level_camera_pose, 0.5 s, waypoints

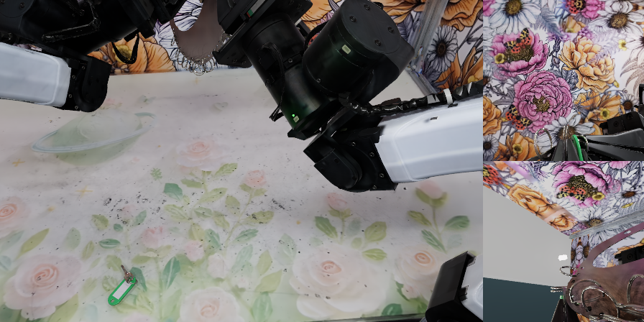R -22 124 418, -49 -47 73, -68 73 2, 2. L -50 121 440, 91 -41 3, 2 -3 -100, 2. Camera 512, -1 71 71, 100 2 0
R495531354451453573432573502002 L488530360591459503502497400002

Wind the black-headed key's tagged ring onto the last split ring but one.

R494527349447440561427568503000 L487526355592461497496498400000
